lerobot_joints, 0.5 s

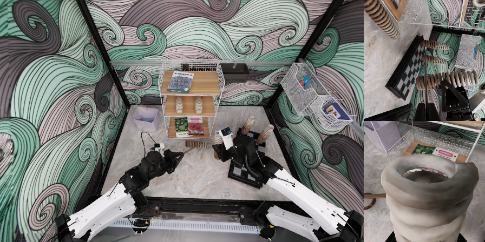R joints 42 64 53 -24 5 9, 271 -78 240, 67 48 -56, 54 -84 -7, 47. L joints -42 39 32 -15 3 -93, 206 101 236, 65 -67 -35, 29 -21 93, 3. Camera -101 60 897, 61 7 -79, 8 -100 -2
{"right_j1.pos": 41.9, "right_j2.pos": 63.9, "right_j3.pos": 53.4, "right_j4.pos": -24.2, "right_j5.pos": 5.2, "right_j6.pos": 8.7, "right_grip.pos": 51, "left_j1.pos": -42.4, "left_j2.pos": 38.6, "left_j3.pos": 32.4, "left_j4.pos": -14.9, "left_j5.pos": 3.2, "left_j6.pos": -92.7, "left_grip.pos": 3}

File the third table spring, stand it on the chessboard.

{"right_j1.pos": 41.9, "right_j2.pos": 57.7, "right_j3.pos": 51.8, "right_j4.pos": -12.2, "right_j5.pos": 8.8, "right_j6.pos": 14.4, "right_grip.pos": 24, "left_j1.pos": -48.2, "left_j2.pos": 40.4, "left_j3.pos": 25.5, "left_j4.pos": 2.3, "left_j5.pos": 4.0, "left_j6.pos": -91.0, "left_grip.pos": 0}
